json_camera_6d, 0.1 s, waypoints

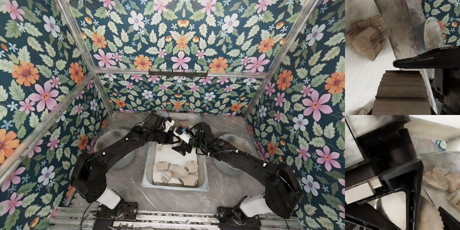R 27 145 759, -78 7 62, 38 -74 56, 90. L 21 143 762, 76 32 57, 64 -20 -74, 38. Camera 865, 1 -69 -72
{"right": {"position": [0.027, 0.145, 0.759], "rotation": [-0.495, -0.673, -0.550, 0.380, -0.737, 0.560], "gripper": 0.090}, "left": {"position": [0.021, 0.143, 0.762], "rotation": [0.119, -0.926, 0.359, 0.644, -0.203, -0.738], "gripper": 0.038}}

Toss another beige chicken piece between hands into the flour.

{"right": {"position": [0.028, 0.144, 0.761], "rotation": [-0.499, -0.673, -0.547, 0.379, -0.736, 0.560], "gripper": 0.091}, "left": {"position": [0.022, 0.144, 0.762], "rotation": [0.126, -0.927, 0.354, 0.643, -0.196, -0.740], "gripper": 0.037}}
